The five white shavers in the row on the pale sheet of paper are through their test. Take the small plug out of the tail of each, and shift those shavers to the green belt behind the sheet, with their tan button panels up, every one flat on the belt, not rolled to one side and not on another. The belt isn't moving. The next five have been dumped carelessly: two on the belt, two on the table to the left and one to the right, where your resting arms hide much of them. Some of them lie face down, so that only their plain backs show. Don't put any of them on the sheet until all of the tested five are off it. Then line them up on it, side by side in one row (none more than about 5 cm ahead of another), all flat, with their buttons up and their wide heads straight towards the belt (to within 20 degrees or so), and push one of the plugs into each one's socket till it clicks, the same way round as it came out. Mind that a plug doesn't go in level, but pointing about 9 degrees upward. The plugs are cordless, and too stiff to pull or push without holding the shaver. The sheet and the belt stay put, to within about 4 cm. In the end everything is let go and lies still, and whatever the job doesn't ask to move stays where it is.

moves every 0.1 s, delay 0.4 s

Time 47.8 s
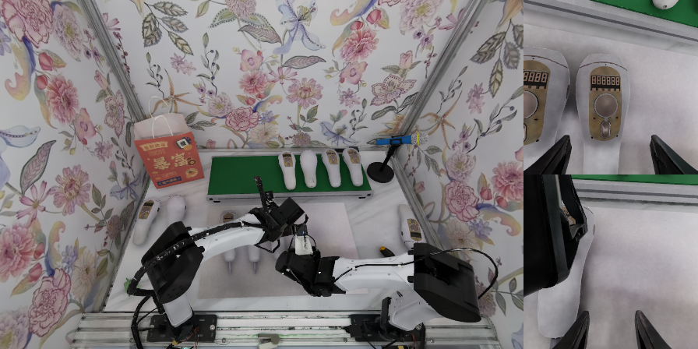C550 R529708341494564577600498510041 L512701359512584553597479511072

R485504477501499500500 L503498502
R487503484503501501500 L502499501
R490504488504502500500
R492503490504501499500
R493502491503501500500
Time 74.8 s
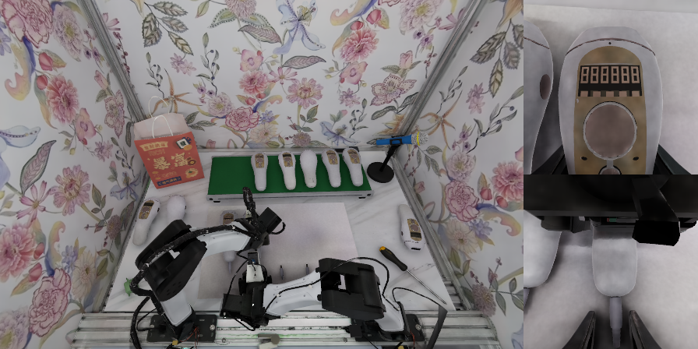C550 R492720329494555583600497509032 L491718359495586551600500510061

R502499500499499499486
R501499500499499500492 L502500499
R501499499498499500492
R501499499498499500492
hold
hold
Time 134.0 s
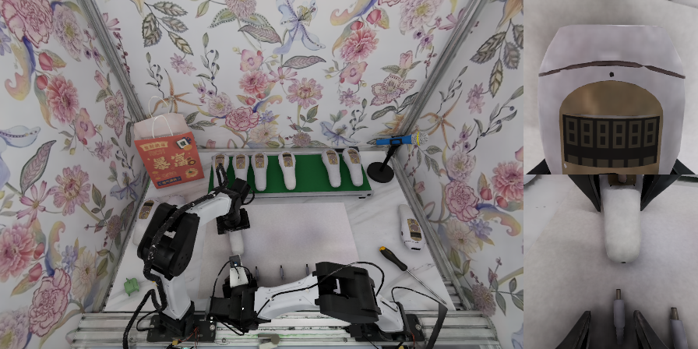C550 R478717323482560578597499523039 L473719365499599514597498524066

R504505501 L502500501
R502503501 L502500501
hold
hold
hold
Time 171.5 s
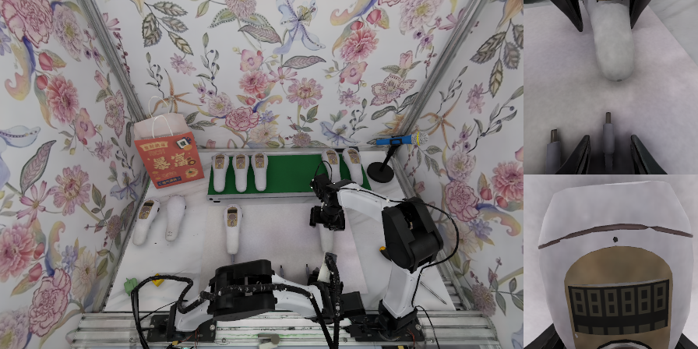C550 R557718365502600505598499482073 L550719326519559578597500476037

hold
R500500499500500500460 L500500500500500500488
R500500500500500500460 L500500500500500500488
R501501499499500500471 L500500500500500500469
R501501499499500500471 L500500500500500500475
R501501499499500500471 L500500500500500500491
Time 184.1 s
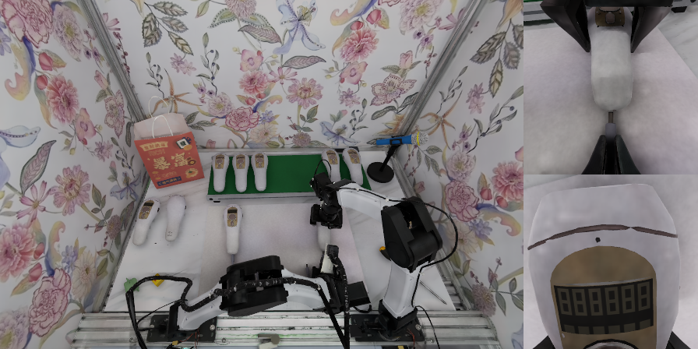C550 R556718368500600508599501483063 L553719336511550586599502487009

R502501493 L503496501503499498492
R502501494 L503496501503499498492
R503501494 L503495501503499498492
R503501494 L503495502503499498492
R503501494 L504495502503499498492
R502501493 L504495501503499497492
R502501493 L504495501503499497492
R502501494 L505495501504499497492
R503501494 L505494501504499497492
R503501494 L505494501503499497492
R503501494 L506495500503500496492
R502501493 L506495500503500497492
R502501493 L506495500503500497492
R502501494 L506495500503500496492
R503501494 L506495500503500496492
R503501494 L505495500502500497492
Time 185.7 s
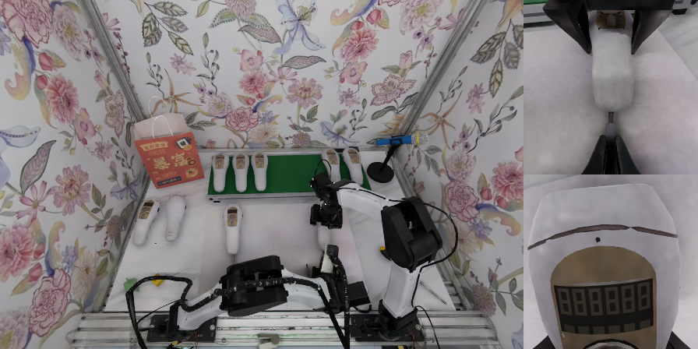C550 R556718368500600508599501483063 L553719336511549586599502487009

R502501493 L503496500
R502501493 L501498500
R502501493498502499490 L501498500
R502501494498502499490 L501498500
R502501493498502499490 L501498500
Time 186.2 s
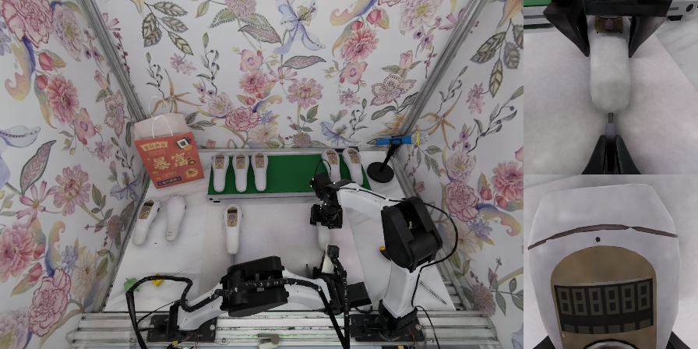C550 R556718368501600508599501484063 L554718336512547588599499487009

R502501494498502500490 L501498500
R502501494498502500490 L501498500
R502501494498502500490 L501498500
R502501494498502500490 L501498500
R502501494498502500490 L501498500
R502501494498502500490 L501498500
R501501493 L501498500
R501501493
R502501494 L501498500
R502501494498502500490
R502501494498502500490
R501501494
R501501493498502500490
R501501494498502500490
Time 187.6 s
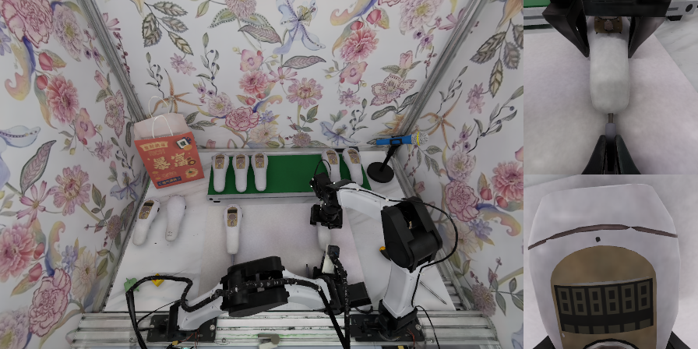C550 R556718367501600508599500484063 L554718336512547588599500487009

R502501494498502500490
R502501494498502500490
R501501494498502500490
R503504484493501499490 L496500513501497500492
R504507474489501498490 L491501526502495501492
R505509464484501498490 L488498533504493500492
R507512455480501497490 L485495536505491499492
R508514447477500497490 L483490540507489498492
R510516439473499496490 L481485544509487497492
R510517434471499496490 L481482547510486496492
R510517431469499496490 L480479551512484495492
R510516431469499496490 L480479551512484494492
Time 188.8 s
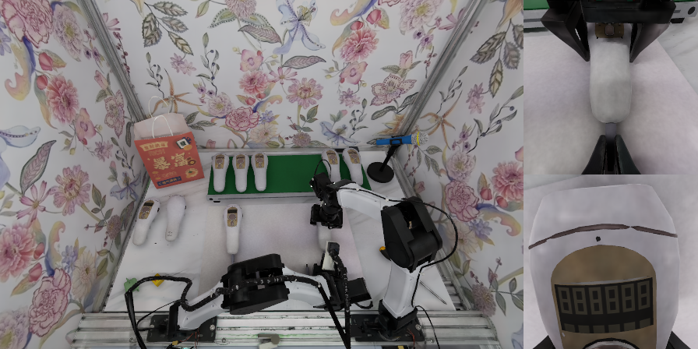C550 R556718368502600509599500483063 L554718339511547588599500488009

R509516431469499496490 L480479550512484494492
R509516430469500497490 L479479549511485494492
R509516430469500497490 L479479549511484494492
R507513443475500498490 L482487538508488496492
R506510454479500498490 L484494529505491498492
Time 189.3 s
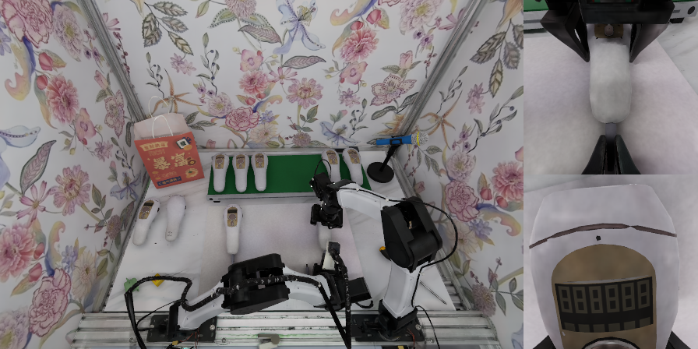C550 R556718368502600509599499483063 L555718339511546588599500487009

R506509457480501498490 L484496527504491498492
R505508464484501499490 L487498521503493499492
R505507468486501499490 L489499516502495499492
R504506473488501499490 L490501512501496500492
R504505477490501499490 L491502510501497500492
R503504480491501500490 L493501508500497499492
R503503483492501500490 L494501506500498499492
R502503485493501500490 L496500504
R501502488495501501490 L497500502500499499492
R500501491496501501490 L499499500499500498492
R500501492496502501490 L499499499
R500501492496501501490
R500501491496501501490
R499501491496501501490
R499501491496501501490
R499501491496501501490
R500501492496501501490
R500501492496501501490
R500501492496501501490
R499501491496501501490
R499501491496501501490
R499501491496501501490
R500501492496501501490
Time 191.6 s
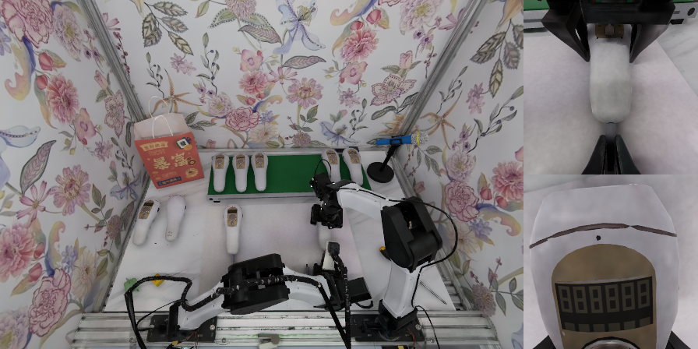C550 R556718368502600509599499483063 L555718339511546588599499488009

R500501492496501501490
R496496502501500502490 L500505498498501501508
R492490512506499503490 L500511498496501502500
R490487516508499504490 L500515497495502502522
R488484520509500506490 L500518496494502503521
R491486517508500505490 L500515497495502503513
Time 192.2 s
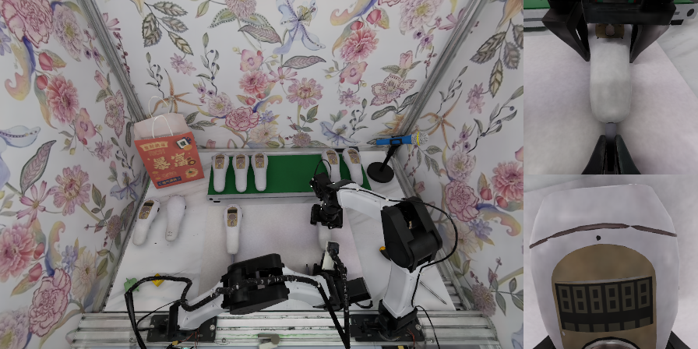C550 R556718368502600509599499483063 L555718339512546588599498488009

R492488515507500504490 L500512498496502502500
R493490513506500503490 L499506496497501502500
R494491511505500503490 L499500494498501502500
R498492510504496503490 L498487488
R502493509504492502490 L498476483
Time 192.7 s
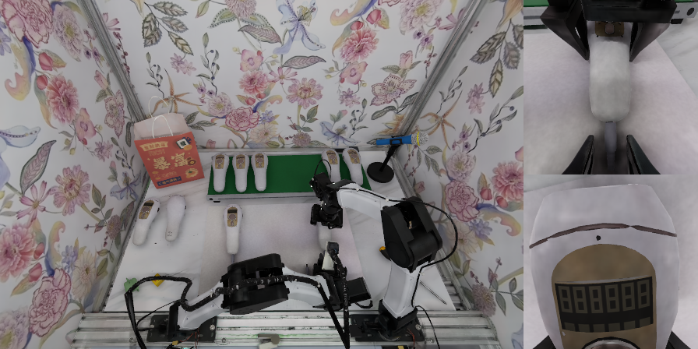C550 R556718368502600509599499483063 L555718339512547588599497488029

R501493508504491502490 L498479484
R503494508503490502490 L491477486497501503500
R505494507503489503490 L481478490496500504500
R504494507503491503490 L480486493495500505500
R503495506503494503490 L471495498493501506507
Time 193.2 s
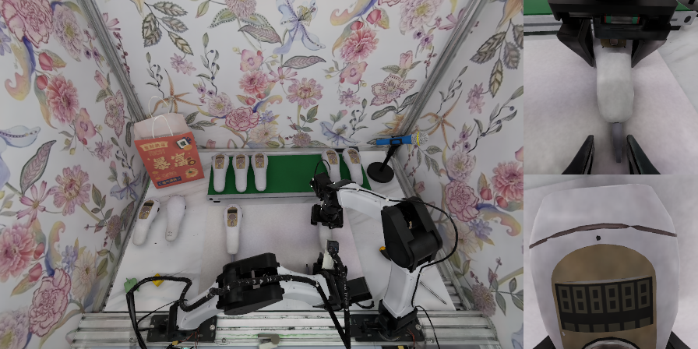C550 R557718368503600509599498487063 L554712337512547587599496488030

R501495505503497502490 L463507502490502507507
R500496505503499502490 L456514505487502509500
R500496505503499502516 L457513509485502507506
R501496504503499502516 L461511508485503506506
R501496504503499502514 L460513506484505506500
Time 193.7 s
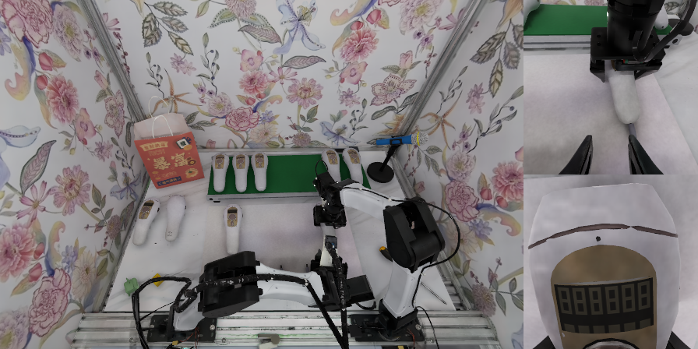C550 R559718368502600509600498498063 L548699334514548587599493488034

R497491513506500503500 L474516502487505506500
R494488519508500505500 L475516502486506506505
R493488520509501505500 L473516502486506506505
R493488519509501505500 L463517504484506507500
R492489518508500504500 L474514502487505506500
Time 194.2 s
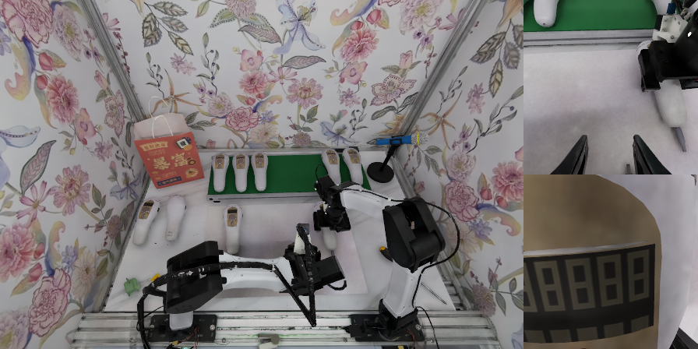C550 R561720363504600502600496499078 L529697340510559580599494491041

R493486514507500503500 L475514501486506506506
R494483512506500503500 L473517501485507506506
R495481511505500503500 L462518503483506507500
R495482510505500503500 L472515501486506506500
R496473508504500502500 L475514499486507506505
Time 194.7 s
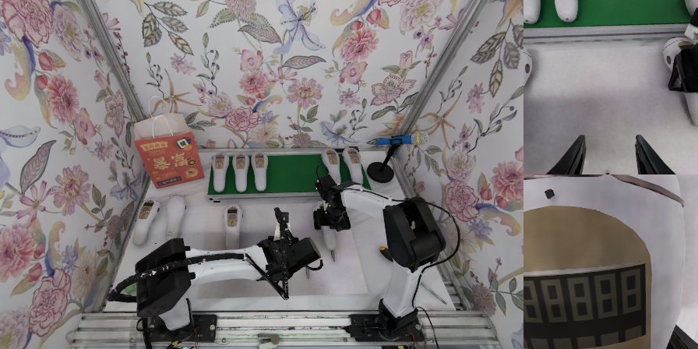C550 R561720365503600505600497499078 L516695344510566574599494492047

R497464506504500502500 L473517499484508506505
R497456505504500502500 L464517501482507507500
R498463504504500502500 L474515499485507505500
R499460501 L477515497485508505506
R500457499 L474516497483509505506
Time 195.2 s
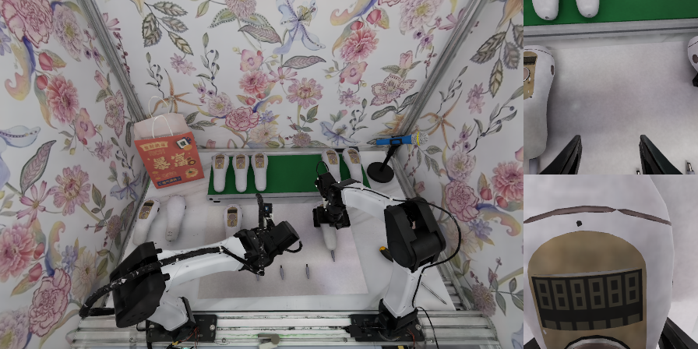C550 R560717367503600506600498499078 L503694348509574567600495491054

R500448500 L465516501482508505500
R500456500 L475514498485507504500
R507463497500501500500 L478514496484509503505
R515470494 L477514497483510502505
R520469495 L468512502482508502500
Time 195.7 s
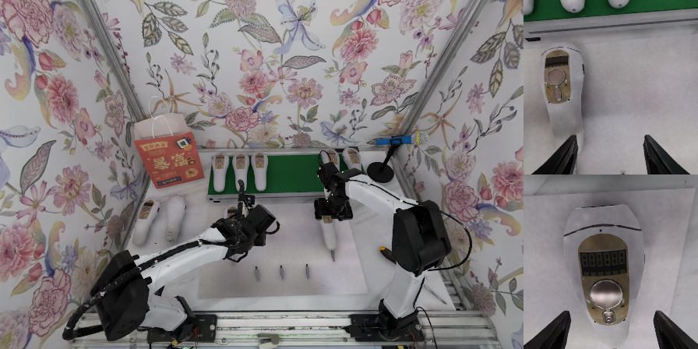C550 R560705368502600508600498499078 L488694352506581558600498492060

R515474497 L480508501485508501500
R522481497500500499500 L484504501486510499506
R529488497500500498500 L482503504486510499506
R539491498499501498500 L472504507484508499500
R530492498 L482506505486508499500
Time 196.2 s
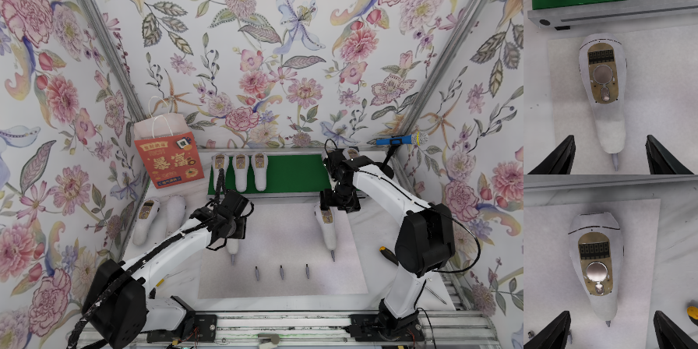C550 R564694368503600506600497497078 L472695355502589546600501494065

R531495496500499498500 L486509503485509498505
R534498494499499497500 L485509503485509498505
R540501494498499496500 L479508506484508498500
R535499496499500496500 L485507505487507498500
R534500496500499496500 L493508502488508497500
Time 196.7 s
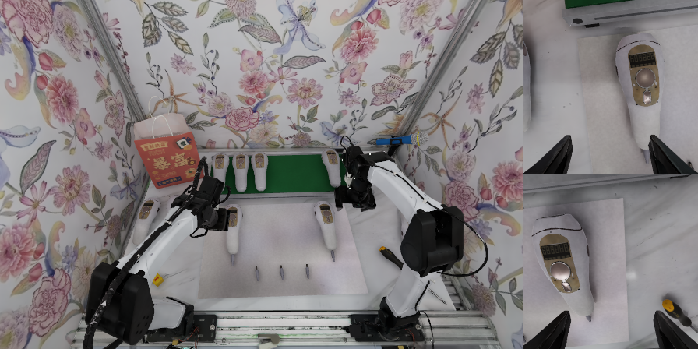C550 R576692369504600503600496494078 L459693358500593537600503492071

R536501495499498496500 L498509500489507496500
R542502495499499496500 L497509502490506496500
R535499498500499496500 L499509503491505496500
R534501499500499495500 L504509502492505495500
R535503500499498495500 L508509501493504495500
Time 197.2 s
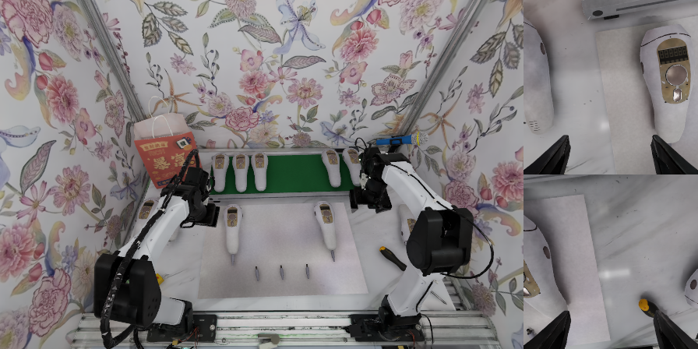C550 R589694367507600499599493492078 L449692360499596528599504489074

R542505500498499495500 L510509501494504495500
R536505500498500496500 L510509502494503495500
R536507501498499495500 L510509502495503495500
R536507503498498495500 L508508502495502496500
R543507504498499495500 L506505500497502497500
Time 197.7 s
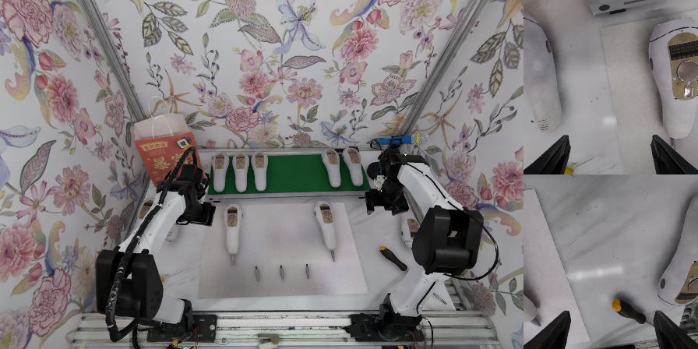C550 R604694366510599497599490491078 L446692360499597524599505487074

R537505505499499495500 L503502500
R535503506500499495500 L502500500
R530501507500498496500
R529501507500499496500
R528502506500499496500
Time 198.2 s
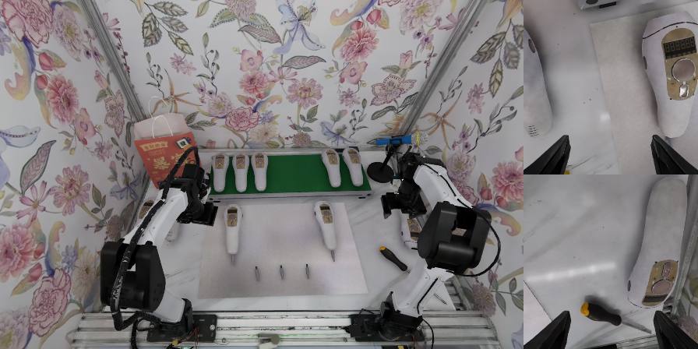C550 R617697364512599492599487489078 L448695361503598519599501484074

R523502505500499496500
R518501506500499496500
R516500507500499496500
R515501506500500497500
R515501505
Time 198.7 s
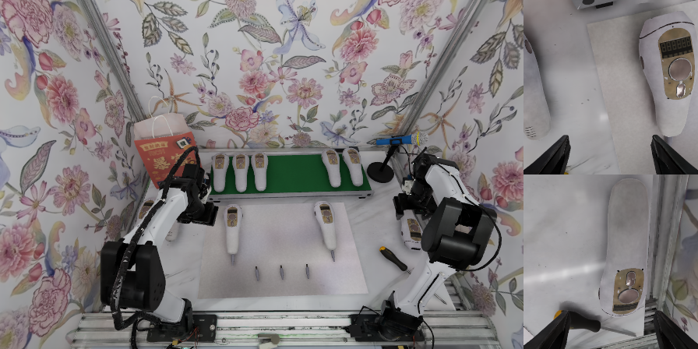C550 R629699363515598490598484489078 L449695361504598519599499484074

R515501504
R514500505500500497500
R512500506501500497500
R510500506501500497500
R507500505
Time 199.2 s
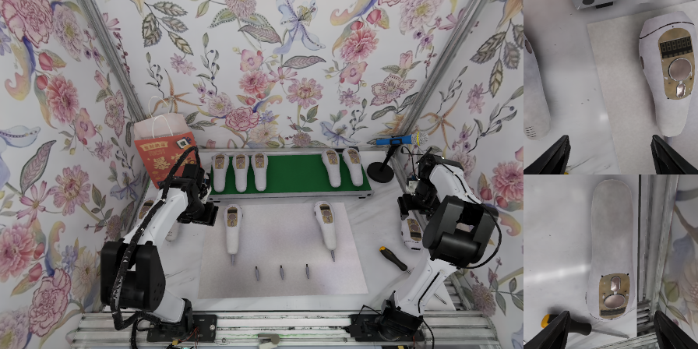C550 R634700363516598489598483489078 L449695361504598519599499484074

R506499505
R505499505
R505499505
R505499505
R505500504
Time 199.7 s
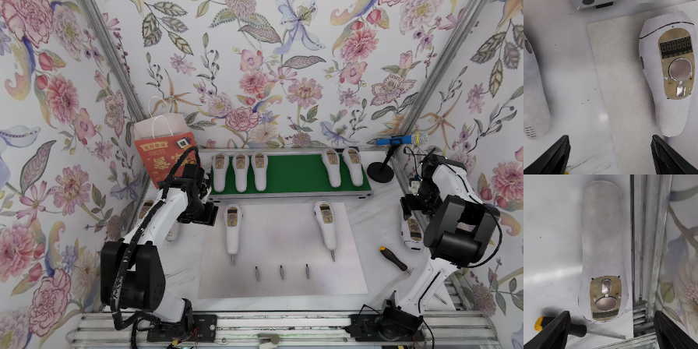C550 R636700364517598489598482489078 L449695361504598519599499484074

R503500503
R502500501
hold
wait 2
R499507501
R499514502500502500500
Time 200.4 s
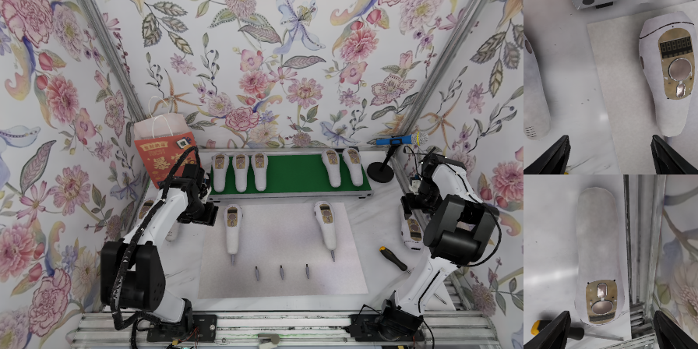C550 R637700365519598489597480489078 L449695361504598519599499484074

R498528503
R497542501499503500500
R495537498498503501500
R496536499499503500500
R497532502
R497528500
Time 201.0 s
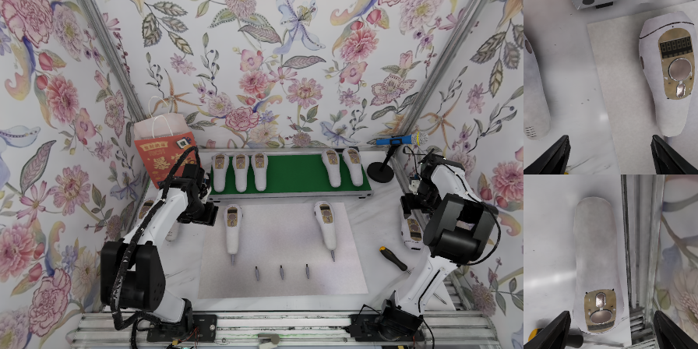C550 R638704366519598491597480489078 L449695361504598519599499484074

R496524498
R496515498
R496509498
R496507497499501501492
R495507495499501501492
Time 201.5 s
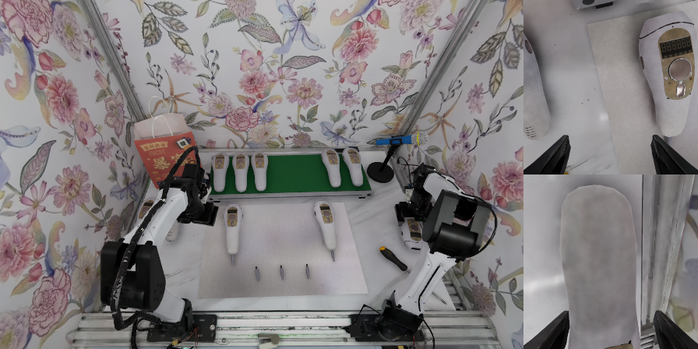C550 R638716366519598489597480487078 L449695361504598519599499484074

R494507494498501501495
R494506495
R495504495
R496502497
R497502498499500501464
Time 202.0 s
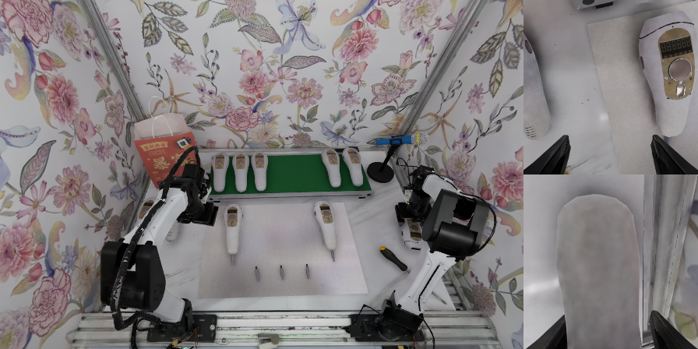C550 R638717367520598490597479487070 L449695361504598519599499484074

R498501499500500501464
R499500499500500501473
R499500499500500501473
R499500499500500501473
hold
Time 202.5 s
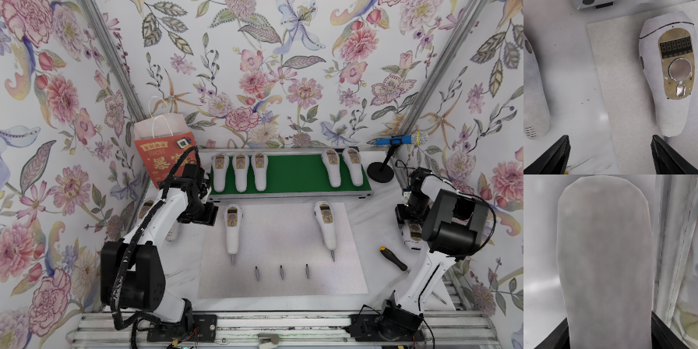C550 R637719366519598489597480486062 L449695361504598519599499484074

hold
R499499499
R499498500
R499492500
R498485500
R496472501500497500490
R494458501500494500490
R493447503501490499490
R491441505504486498490
R491445504505485498490
R493453502504487498490
R497466502503491498490
R500475503503494498490
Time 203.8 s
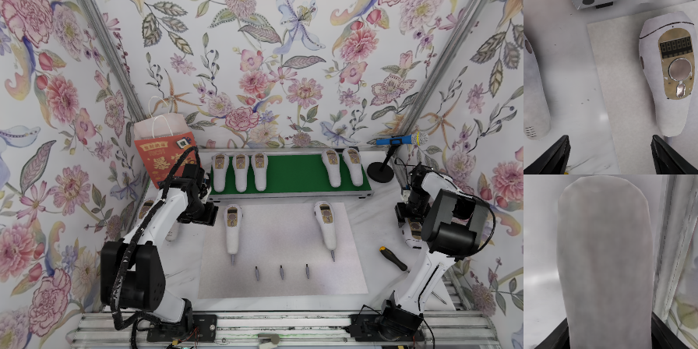C550 R635713365517598486598482490062 L449695361504598519599499484074

R502478504503496498490
R502478505504497497490
R503478506505497497490
R503479506505498497490
R503480506505498497490
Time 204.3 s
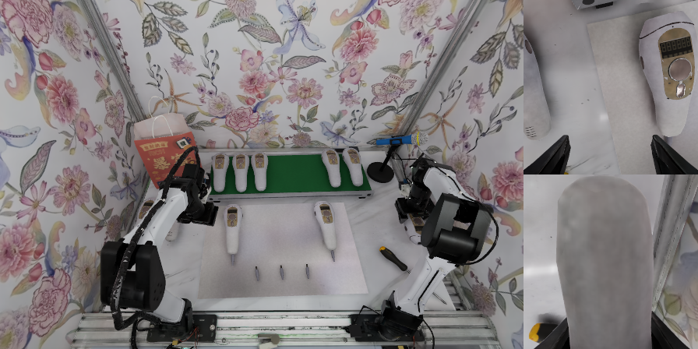C550 R632706364518598488598482501062 L449695361504598519599499484074

R503485504504499498490
R502492502
hold
R501502499
R501503500
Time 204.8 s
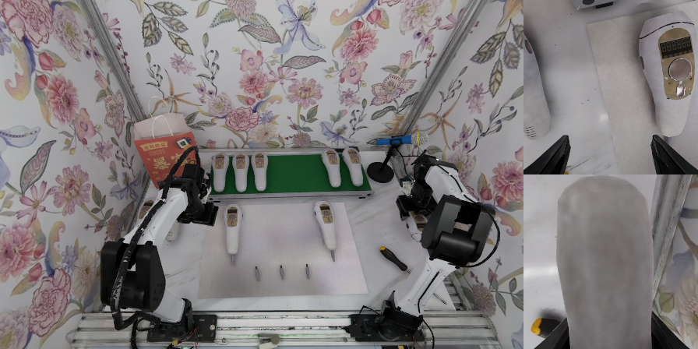C550 R632701366519598492598481502062 L449695361504598519599499484074

R501502500
R501502500
R501502500
R501502500
R501502500
